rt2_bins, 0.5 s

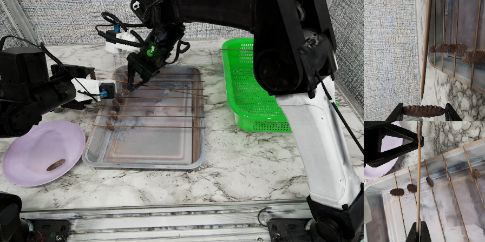R 328 98 128, -14 60 -79, 89 -28 -36, 2. L 355 210 133, 89 -27 -37, -38 3 -93, 45. Camera -124 -39 500, 66 2 -75, 0 -100 -2

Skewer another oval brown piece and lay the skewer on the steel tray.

0 128 128 128 128 128 128 255 126 123 126 128 128 127 134
